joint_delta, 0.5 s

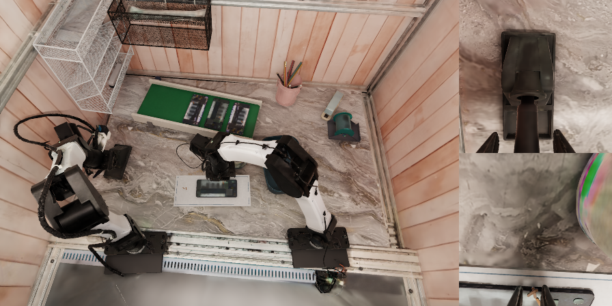R joints 55 122 88 -57 1 52, 225 18 20, -1 -1 -100, 5 -100 1, 17. L joints 30 86 52 -41 13 37, 277 428 74, 32 -5 -95, -14 -99 1, 48. Camera -151 0 942, 46 -2 -89, -3 -100 0

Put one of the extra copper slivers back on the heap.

R499501496504499499486
